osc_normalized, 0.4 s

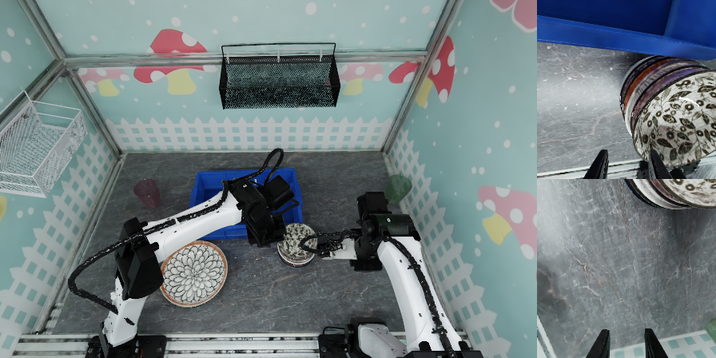R 195 -307 159, 20 0 -98, 98 0 20, 29. L 249 -88 144, 3 -28 -96, 17 -94 28, 29. Camera -127 -69 884, 64 0 -77, -1 -100 0

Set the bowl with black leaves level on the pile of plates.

[0.000, 0.000, 0.000, 0.000, 0.000, 0.000, 0.39, -0.014, -0.024, -0.121, -0.021, 0.004, 0.003, 0.40]
